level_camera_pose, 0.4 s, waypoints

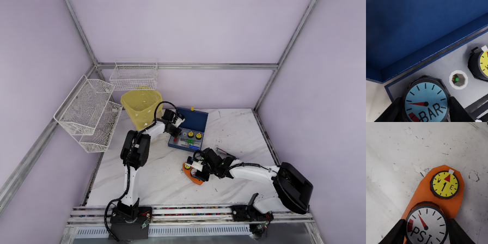R 85 841 329, -53 83 18, 32 0 95, 51. L -27 847 614, 39 84 38, 71 -1 -70, 51. Camera 901, 1 77 64, 100 -2 0
R521710332447583518532500595051 L493712403539584538571499430051

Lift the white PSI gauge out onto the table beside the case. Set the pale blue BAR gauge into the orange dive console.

R522698336440575529541497591010 L494692403544576547572501431010
